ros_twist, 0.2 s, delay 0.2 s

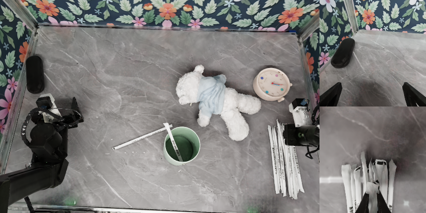R 305 -436 36, 20 -1 -98, 0 -100 1, 12. L 374 353 90, 92 26 -29, 25 -97 -6, 96. Camera 156 0 762, 31 2 -95, 4 -100 -1

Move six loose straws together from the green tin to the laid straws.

right_twist: {linear: {x: 0.002, y: -0.002, z: 0.002}, angular: {x: -0.02, y: -0.02, z: 0.00}}
right_gripper: {position: 0.025}
left_twist: {linear: {x: 0.000, y: 0.000, z: 0.000}, angular: {x: 0.00, y: 0.00, z: 0.00}}
left_gripper: {position: 0.096}
